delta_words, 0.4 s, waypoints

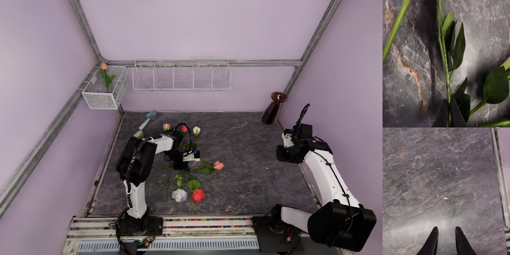R 442 693 420, 8 91 40, 99 -1 -17, 24. L -15 836 424, 49 86 -18, 3 -22 -98, 4. Camera 866, 1 75 66, 100 -1 0

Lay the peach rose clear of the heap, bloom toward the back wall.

R right 0 tipaway 0 open 1 L right 1 up 84 away 2 tipaway 2 tipright 1 close 4
